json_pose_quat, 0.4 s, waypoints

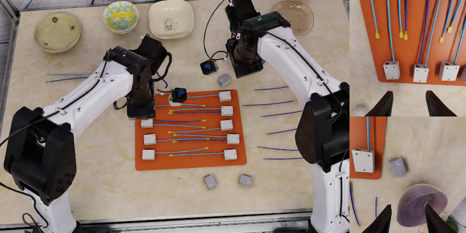R 472 -137 83, 27 0 -96, 92 31 25, 51. L 340 127 72, 5 0 -100, -100 -8 -5, 44. Camera 6 12 853, 37 4 -93, 1 -100 -4
{"right": {"position": [0.472, -0.137, 0.083], "rotation": [0.108, 0.582, 0.802, 0.079], "gripper": 0.051}, "left": {"position": [0.340, 0.127, 0.072], "rotation": [0.018, -0.734, 0.678, -0.020], "gripper": 0.044}}

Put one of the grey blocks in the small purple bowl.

{"right": {"position": [0.461, -0.120, 0.070], "rotation": [0.046, 0.492, 0.869, 0.029], "gripper": 0.050}, "left": {"position": [0.329, 0.127, 0.072], "rotation": [0.001, -0.728, 0.686, 0.003], "gripper": 0.043}}
